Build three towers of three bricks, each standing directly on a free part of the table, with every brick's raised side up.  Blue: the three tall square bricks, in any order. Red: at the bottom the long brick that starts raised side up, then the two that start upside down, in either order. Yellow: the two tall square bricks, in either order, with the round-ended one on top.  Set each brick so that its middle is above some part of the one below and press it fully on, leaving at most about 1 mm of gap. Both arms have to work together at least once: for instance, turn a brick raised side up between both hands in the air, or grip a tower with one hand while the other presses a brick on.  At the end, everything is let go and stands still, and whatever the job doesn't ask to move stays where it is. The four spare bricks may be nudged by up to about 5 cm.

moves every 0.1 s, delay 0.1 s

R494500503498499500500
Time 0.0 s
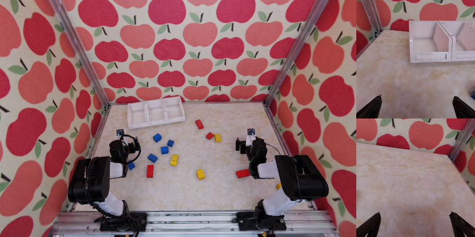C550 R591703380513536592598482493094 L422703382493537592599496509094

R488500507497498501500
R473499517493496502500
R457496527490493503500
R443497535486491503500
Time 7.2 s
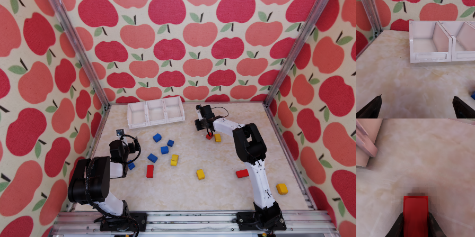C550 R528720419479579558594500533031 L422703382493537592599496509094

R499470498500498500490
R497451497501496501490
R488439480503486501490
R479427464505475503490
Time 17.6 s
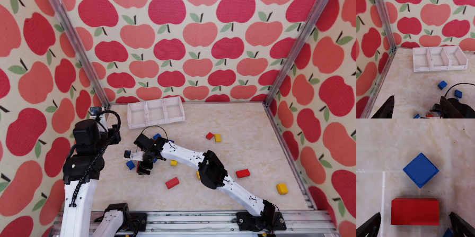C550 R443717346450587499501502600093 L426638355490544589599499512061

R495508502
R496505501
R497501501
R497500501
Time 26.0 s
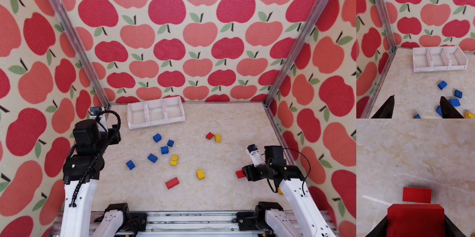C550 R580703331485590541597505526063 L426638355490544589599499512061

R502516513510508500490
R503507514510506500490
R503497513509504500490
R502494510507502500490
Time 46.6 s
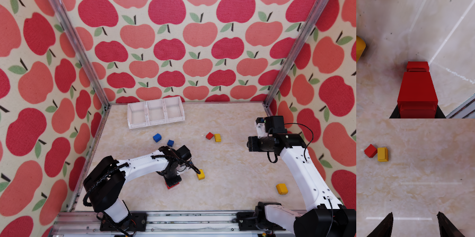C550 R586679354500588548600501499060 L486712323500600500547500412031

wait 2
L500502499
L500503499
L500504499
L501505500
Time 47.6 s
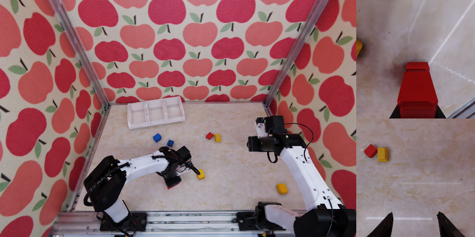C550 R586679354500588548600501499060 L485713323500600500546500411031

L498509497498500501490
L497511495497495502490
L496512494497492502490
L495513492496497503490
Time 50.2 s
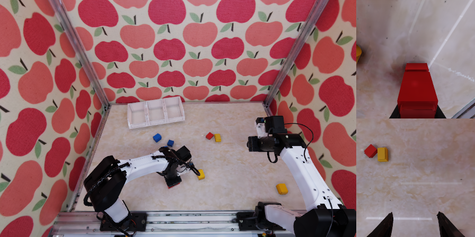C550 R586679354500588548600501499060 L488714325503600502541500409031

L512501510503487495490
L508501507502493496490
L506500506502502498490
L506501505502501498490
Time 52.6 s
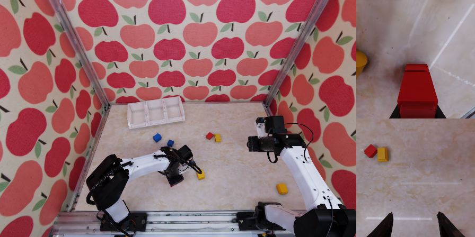C550 R586679354500588548600501499060 L489714326504600502546500411031

L485518488490500512490
L485517488491500510490
L484517488492500509490
L485517487493500508490
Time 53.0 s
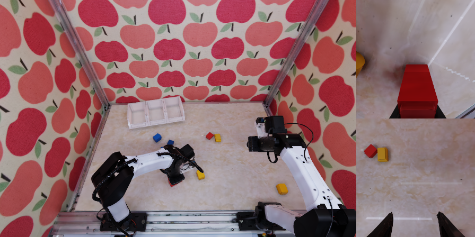C550 R586679354500588548600501499060 L489715326500600499546499411031

L485517487493500508490
L485517487493500508490
L485517487493500508490
L485517487493500508490
L485517487493500508490
L489512490495500506490
L492507494497500504490
L496502497499501502490
L500497500501501500490
L499497500501501500526
L499497500501500500526
L500497501501500500518
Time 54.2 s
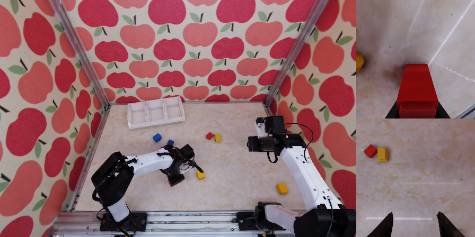C550 R586679354500588548600501499060 L488716325498600498546499411055

L503494504
L503494505
L504494505
L504494504
L504494504
L504494505
L503495504
L502497503
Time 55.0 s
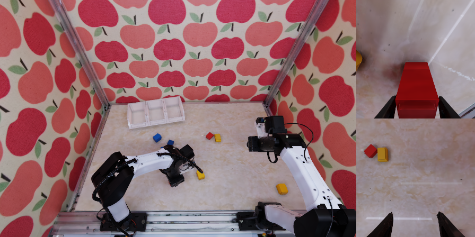C550 R586679354500588548600501499060 L489715326499600499546499411055

L501498501
L501498501
L501498501
L501498501
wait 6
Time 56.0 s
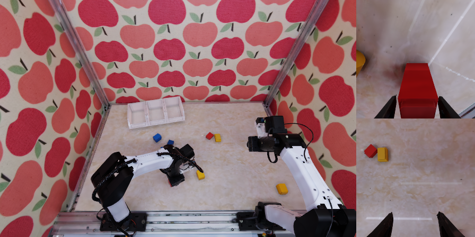C550 R586679354500588548600501499060 L489714326499600499546499411055

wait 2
R495502499498499500500 L500494500
R489505497496499499500 L500488500
R473512493489497498500 L494473503501498499500
R459518487483495498500 L486462505501496499500
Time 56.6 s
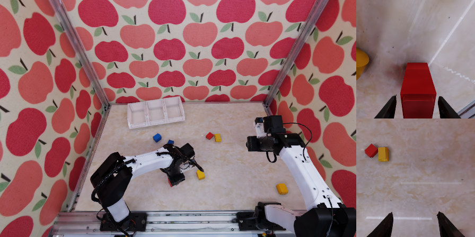C550 R582680354499589546600500501060 L490711326501600500546500411055

R446525481476494497500 L468458512505486497500
R442530475472495495500 L453460519508475495500
R439532472470496494500 L441469523511468495500
R441532470469497493500 L436478523511465495500
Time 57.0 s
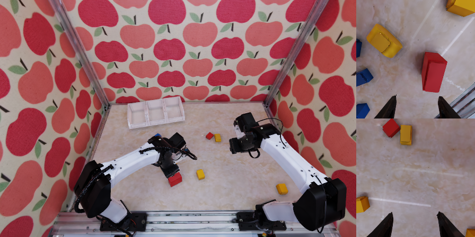C550 R560688351497597523599499515060 L479694334509599513563504422055

R442531469468498493507 L436486524510464495500
R441530468468497493507 L438488527510463494500
R444527467468497494506 L441487529511464492500
R448525465469496494500 L443485531513464491500
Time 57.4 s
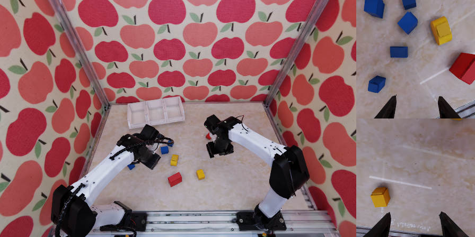C550 R538698347503600496597498523067 L458687342507596528588507454055

R459519466472497494500 L448485532514467491500
R468514468475498494500 L453486532514469491500
R482508471481499494500 L462489528511475492500
R492504475486501495500 L469491526510479493500
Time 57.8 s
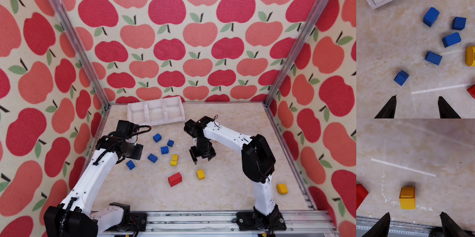C550 R522705343505597478596501528068 L439681350501591542599505488055

R502501478489501495500 L481493521507488494500
R506500481491501495500 L489493519506494495500
R507500484492501495500 L496494516505498496500
R507501484492500495500 L500497514504500497500
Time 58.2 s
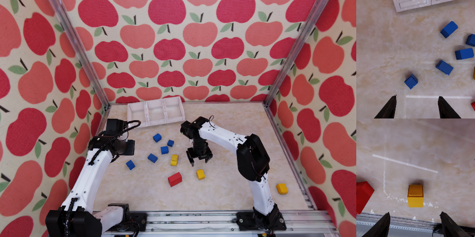C550 R521705342505597475596502527068 L433679352498589546600502499055

R507501485493500495500 L502500512503500498500
R507501485493500496500 L502500512
R506501487494500496500 L502500511
R505501490495500497500 L502500511
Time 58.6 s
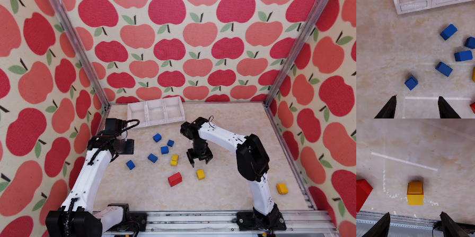C550 R522705340507596473596501527068 L433679353499588547600501500056

R504502493497500498500 L501500510
R503501497 L501500507
R502501499 L500499504
R502501499 L500499502
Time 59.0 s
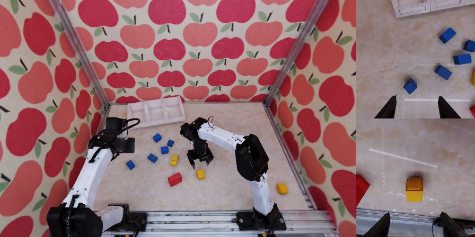C550 R523705338509595470596500527068 L434679355500588548600500499056

hold
hold
hold
hold
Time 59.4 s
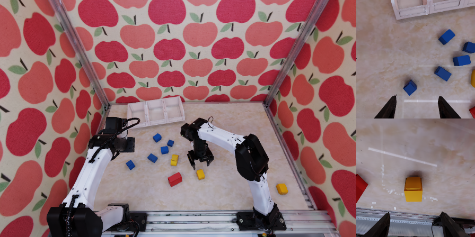C550 R523705338509595469596499527068 L434679356500587549600500499056

hold
hold
R499499501
R499499501
R499499501
R499499501
R499499501
R499499501
R499499501
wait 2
R499505498
R499512495
R499522493500499500500
R497528493
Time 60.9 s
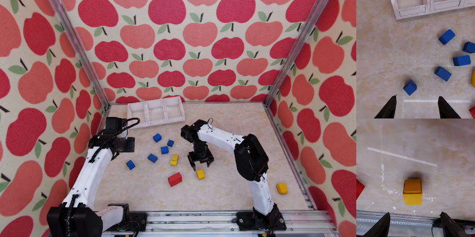C550 R524709336511594468596498527068 L434679356500587549600500500056

R496527496
R495525499502499502500
R494518502502500502500
R495514502
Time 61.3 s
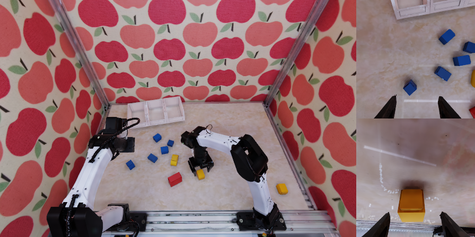C550 R524716334511594468596499528068 L434679356500587549600500500056

R496510501
R498508500
R498506500
R499505499
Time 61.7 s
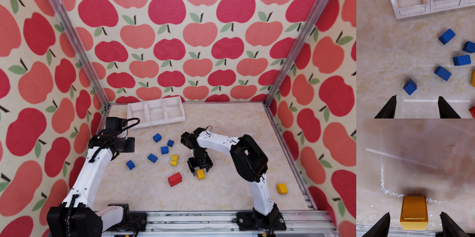C550 R523718335509595470596500528068 L434679356500588548600500500056

R500505498
R500505498
R500505498
R500505498
R501504499
R501503499
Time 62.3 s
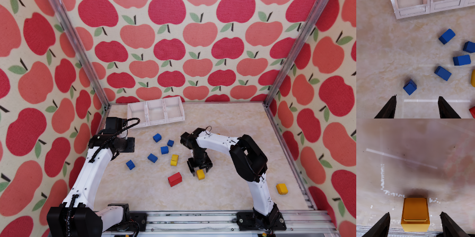C550 R523719334510595470596499528068 L434679356500588548600500500056

hold
hold
hold
R500500500500500500460
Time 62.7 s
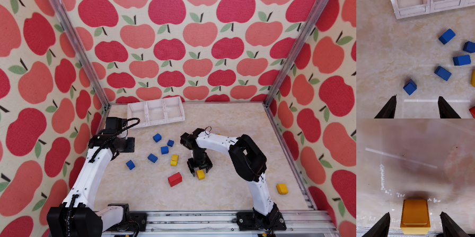C550 R523719334510595469596499528068 L434679356500588548600500500056

R500500500500500500460
R500500500500500500469
R500500500500500500488
R500500500500500500489
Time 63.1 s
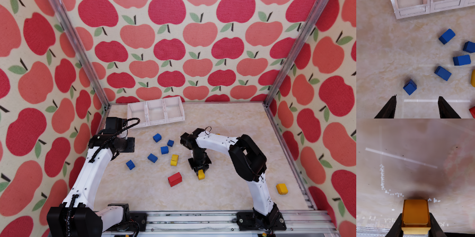C550 R523719334510595469596499528031 L434679356500588548600500500056

R500500500500500500489
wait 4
R500494500
R500488500
R502475506502500501490
R504462511504500501490
R507462521517500505490
R510466528528500508490
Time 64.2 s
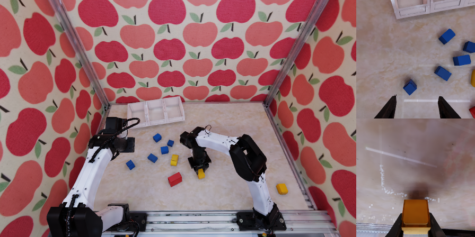C550 R523715335509595471596499528031 L434679356500588548600500500056

R514472534537500511490
R511478543543501513490
R507485550546502513490
R504487555548502514490
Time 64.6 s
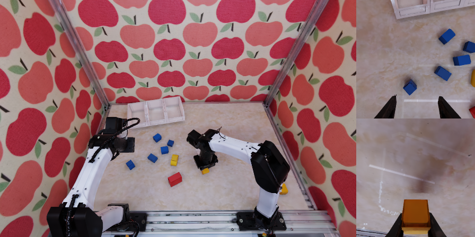C550 R529711339502600497596499529031 L434679356500588548600500500056

R501486558550502515490
R500481561551502516490
R498477563553502516490
R496472565554502517490
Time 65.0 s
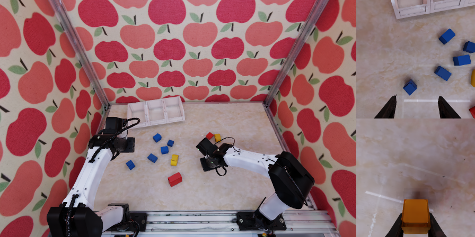C550 R534715346493594532596497528031 L434679356500588548600500500056

R496470564555502518490
R499470562555503517490
R501473556552503516490
R502475550549503514490
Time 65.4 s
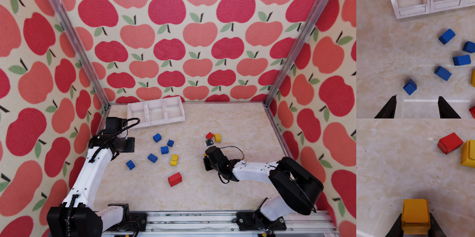C550 R535716358481570569596499528031 L434679356500588548600500500056

R502479540540503512490
R504482530531503509490
R500500500500500500490
R500500500500500500490
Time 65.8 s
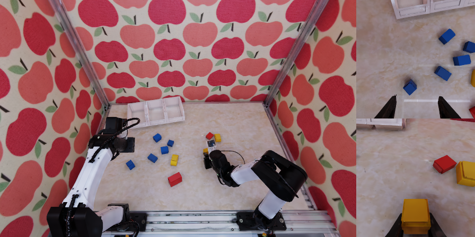C550 R534716367476549584596500527031 L434679356500588548600500500056

R505501491493500496490
R505503496496500498490
R504502498497501498490
R504502498498501498490
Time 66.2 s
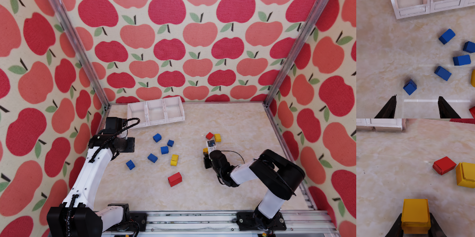C550 R535716365477553581596500527031 L434679356500588548600500500056

R504502498
R504502498
R503502498
R503502498
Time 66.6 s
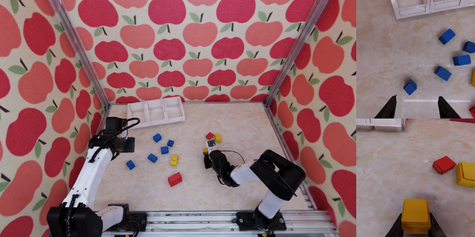C550 R535716365477554581596500527031 L434679356500588548600500500056

R502502499
R502501500
hold
R502497501
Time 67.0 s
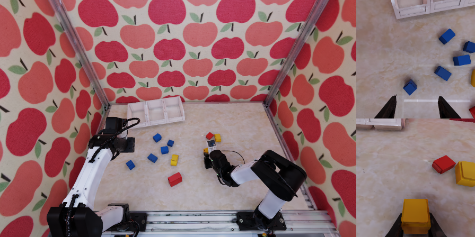C550 R535716365477555581596500527031 L434679356500588548600500500056

R501492501501500500490
R502489504504500501490
R502486508508501502490
R501485513513501504490
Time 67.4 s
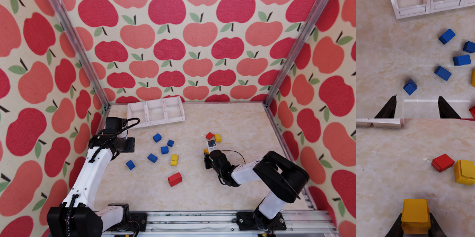C550 R536716364478556580596499527031 L434679356500588548600500500056

R502483517516502506490
R502484520519502507490
R502485521520503507490
R502486519519502507490
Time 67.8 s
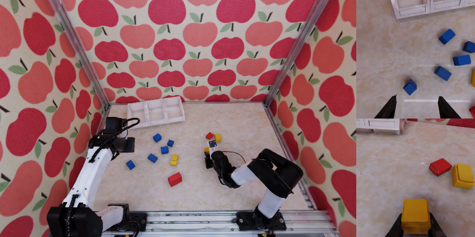C550 R536716367477547585596499527031 L434679356500588548600500500056

R502488516516502506490
R502490511512502504490
R501492508509501503490
R501494506508501503490
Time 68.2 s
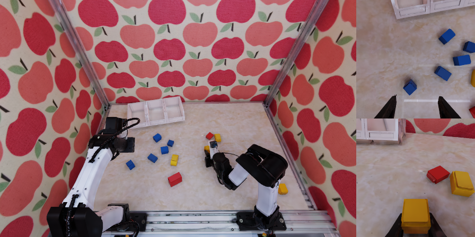C550 R537717369477539589597499526031 L434679356500588548600500500056

R501496505507501502490
R502497504506501502490
R502498503504501501490
R502500502504501501490
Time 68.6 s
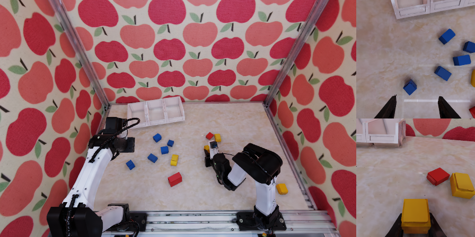C550 R536717370476537590597500525031 L434679356500588548600500500056

R502501502503501501490
R502501502503501501490
R502501502
R502501501
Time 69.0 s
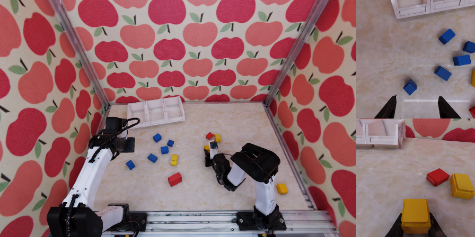C550 R536717370476535591597500525031 L434679356500588548600500500056

R502501501
R502501501
R502501501
R502501501
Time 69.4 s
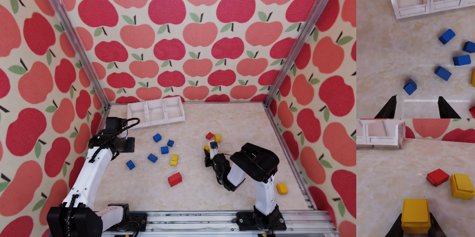C550 R536717371476534591597500525031 L434679356500588548600500500056

R502501500
hold
R502500500
R502499500
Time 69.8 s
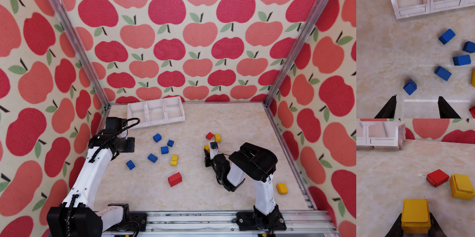C550 R536717371476533591597500525031 L434679356500588548600500500056

R502499499500500499526
R501499499500500499526
R500497501501500500518
R495487505504500503500
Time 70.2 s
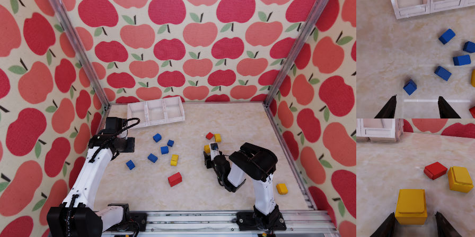C550 R539721369478539590597498524055 L434679356500588548600500500056

R494484506505500504500
R494484506505500504500
R494484506505500504500
R494485505505500504500
R495486504504500504500
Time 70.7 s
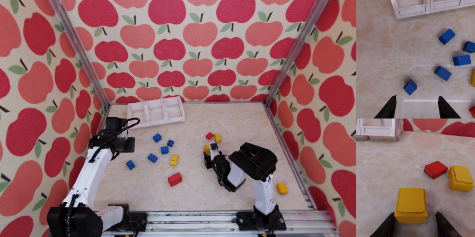C550 R538720369478538590597498524055 L434679356500588548600500500056

R497488504504500503500
R498490503503500502500
R499494502
R499498500
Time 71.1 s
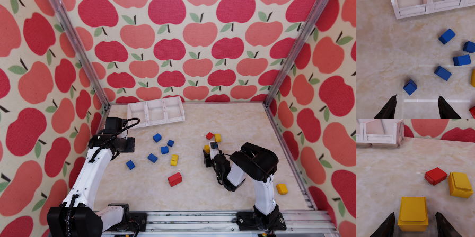C550 R537717371477534591597500524055 L434679356500588548600500500056

hold
hold
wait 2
R501495500
R501490500
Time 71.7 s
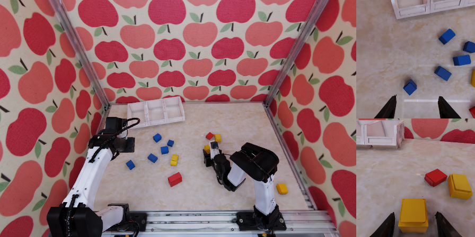C550 R537717371477534591597500524055 L434679356500588548600500500056

R500474499
R500464498498500497500
R502457497496502489500
R504457497493505482500
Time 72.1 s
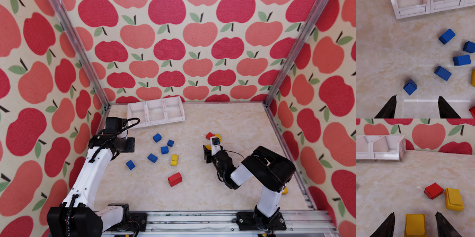C550 R537700372477527594597502523055 L434679356500588548600500500056

R509465491489506475500
R515475485485507471500
R531486473482507468500
R542491464481508467500
